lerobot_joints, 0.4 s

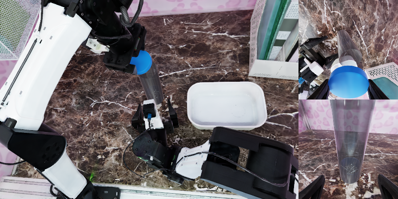R joints 73 129 60 52 64 14, 280 107 66, 98 15 -13, 16 -99 3, 89. L joints -28 105 121 -92 3 -102, 324 128 255, 17 -16 -97, 94 -26 21, 63. Camera -4 -2 710, 42 17 -89, 7 -98 -16
{"right_j1.pos": 73.2, "right_j2.pos": 129.4, "right_j3.pos": 60.4, "right_j4.pos": 51.8, "right_j5.pos": 63.5, "right_j6.pos": 13.7, "right_grip.pos": 96, "left_j1.pos": -27.9, "left_j2.pos": 105.2, "left_j3.pos": 120.8, "left_j4.pos": -91.7, "left_j5.pos": 3.3, "left_j6.pos": -101.5, "left_grip.pos": 68}

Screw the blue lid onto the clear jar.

{"right_j1.pos": 68.8, "right_j2.pos": 134.1, "right_j3.pos": 65.4, "right_j4.pos": 55.4, "right_j5.pos": 58.7, "right_j6.pos": 11.3, "right_grip.pos": 97, "left_j1.pos": -27.9, "left_j2.pos": 105.2, "left_j3.pos": 120.8, "left_j4.pos": -91.7, "left_j5.pos": 3.3, "left_j6.pos": -101.5, "left_grip.pos": 24}
